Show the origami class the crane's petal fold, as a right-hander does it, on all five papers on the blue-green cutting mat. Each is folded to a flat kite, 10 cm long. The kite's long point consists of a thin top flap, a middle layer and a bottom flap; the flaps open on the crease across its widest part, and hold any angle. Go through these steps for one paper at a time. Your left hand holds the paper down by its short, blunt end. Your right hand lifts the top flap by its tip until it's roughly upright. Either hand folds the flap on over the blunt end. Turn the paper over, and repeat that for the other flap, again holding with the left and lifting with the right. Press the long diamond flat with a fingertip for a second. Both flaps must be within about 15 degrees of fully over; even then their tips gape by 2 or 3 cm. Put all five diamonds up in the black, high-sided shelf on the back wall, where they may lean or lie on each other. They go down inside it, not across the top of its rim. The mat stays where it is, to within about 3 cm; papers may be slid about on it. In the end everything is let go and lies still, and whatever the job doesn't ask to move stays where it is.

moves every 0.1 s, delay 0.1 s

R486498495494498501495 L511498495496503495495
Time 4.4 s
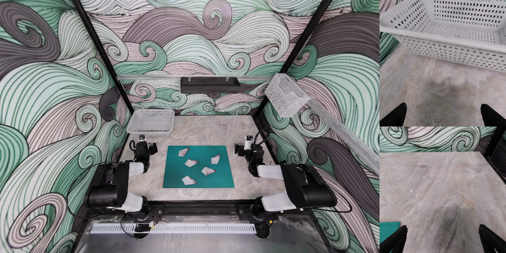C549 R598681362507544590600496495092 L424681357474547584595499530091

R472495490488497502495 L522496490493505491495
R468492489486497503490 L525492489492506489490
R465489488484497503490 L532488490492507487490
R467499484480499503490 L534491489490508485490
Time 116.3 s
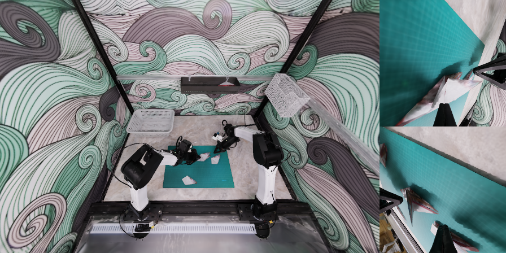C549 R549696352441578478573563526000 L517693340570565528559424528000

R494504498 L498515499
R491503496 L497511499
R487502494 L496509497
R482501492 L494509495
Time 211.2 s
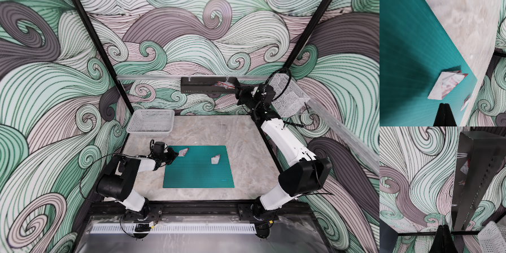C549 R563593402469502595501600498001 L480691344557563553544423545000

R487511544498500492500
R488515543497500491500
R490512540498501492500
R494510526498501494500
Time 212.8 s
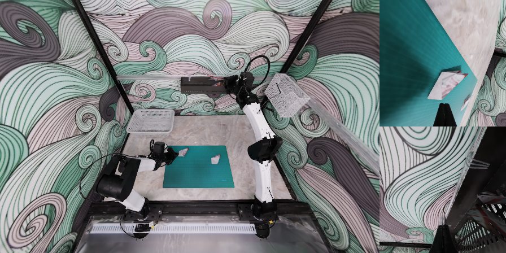C549 R554596431469506595520598500001 L480691344557563553544423545000

R499515506505499475500
R499513505510498459500
R499512504515498445500
R499512504517497437500
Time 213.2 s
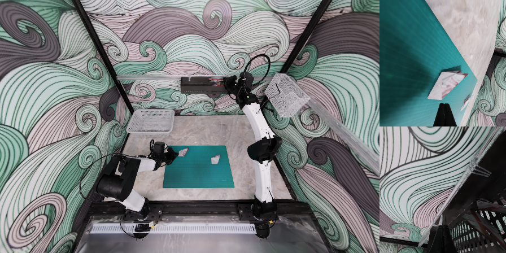C549 R555598432469507595543590507001 L480691344557563553544423545000

R499512504512498453500
R499508503508499470500
R499508503503499485500
R500508503501500492500
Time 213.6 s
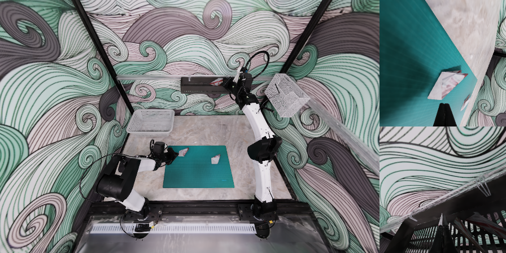C549 R556598433470508595576563519001 L480691344557563553544423545000

R500508503500500496500
R500508503
R500508503
R500505502
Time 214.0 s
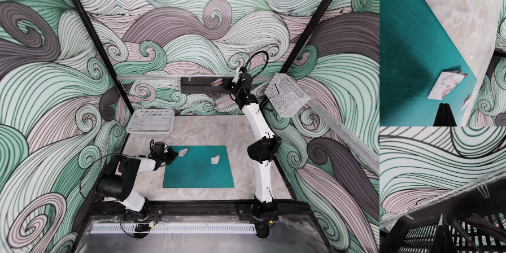C549 R556599433470508595579558520001 L480691344557563553544423545000

R500503502
R500502501
R500502501
R500502501
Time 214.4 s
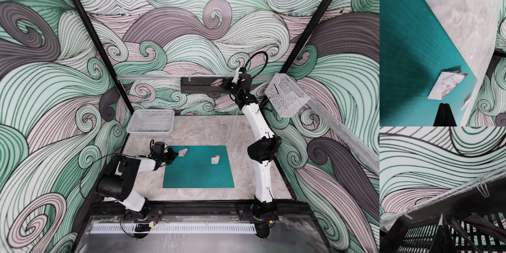C549 R556600433470508595579558520001 L480691344557563553544423545000

hold
hold
R500502500499500501516
R500502500499500501516
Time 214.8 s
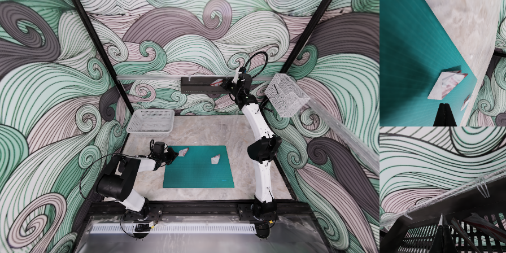C549 R556600433470508595579558520003 L480691344557563553544423545000

R500502500499500501511
R501504500
R501504501
R501504500
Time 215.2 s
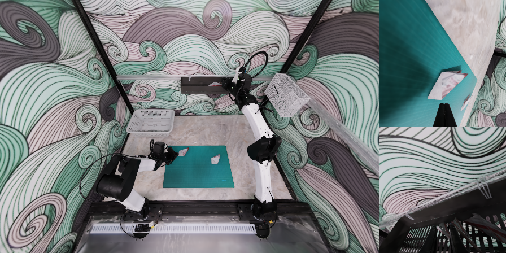C549 R556599433470507595578559521016 L480691344557563553544423545000

R506502486
R510500472
R509500473
R510493469
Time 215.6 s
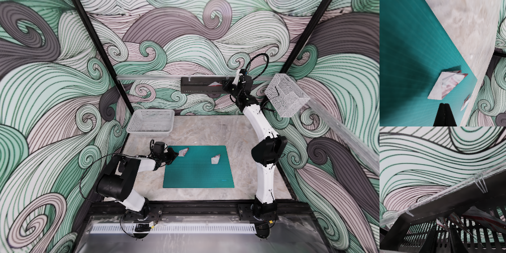C549 R557601429470509595579559519016 L480691344557563553544423545000

R512485466
R511484469
R508486465500496499500
R505483461500492499500
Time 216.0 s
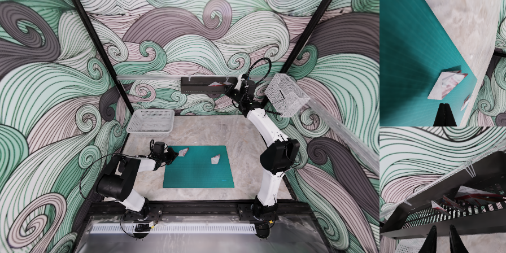C549 R559606421470515594579559516016 L480691344557563553544423545000

R503486451497489498500
R501475458501490498500
R493478460501489498500
R485490462500487497500
